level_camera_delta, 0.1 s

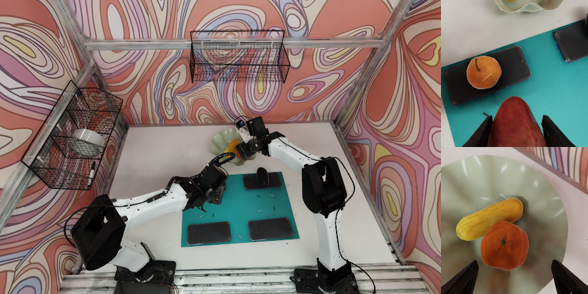R 108 789 627, -23 80 56, 83 -13 54, 81. L -36 786 407, 18 84 52, 96 -4 -28, 53. Camera 888, -1 78 62, 100 1 0

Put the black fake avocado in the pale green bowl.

R537482436502535512494 L521475569499509493479
